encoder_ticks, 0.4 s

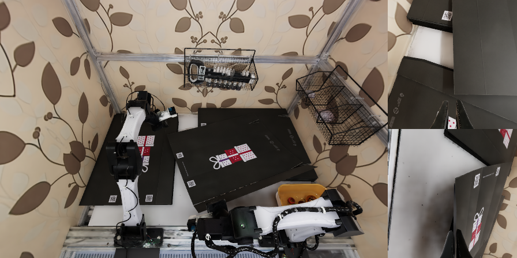R joints 93 85 65 -55 37 -21, 86 5 161, 60 25 -76, 72 23 65, 2. L joints -1 124 119 -64 29 70, 494 219 177, 32 -48 -81, -93 -30 -19, 9. Camera -123 79 885, 64 -1 -77, -1 -100 1
3104,3020,2793,1423,2469,1804,2,2042,3455,3397,1323,2382,2839,9

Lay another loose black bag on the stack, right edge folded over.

3204,2972,2751,1473,2455,1736,0,2042,3455,3397,1323,2382,2839,8
